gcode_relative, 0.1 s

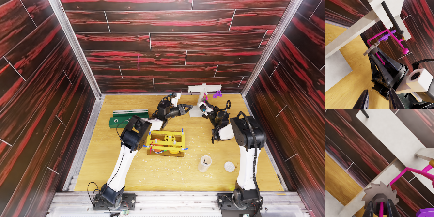R 531 -207 141, 95 29 7, 16 -70 70, 18. L 485 -104 149, 34 -94 -2, -51 -20 84, 23. Camera -124 62 885, 63 0 -77, 0 -100 -1

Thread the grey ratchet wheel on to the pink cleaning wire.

T1 G91 G1 X0.4 Y0.0 Z-0.1 A0.0 B0.0 C0.0 S0.0
T2 G91 G1 X0.0 Y0.0 Z0.0 A0.0 B0.0 C0.0 S23.6
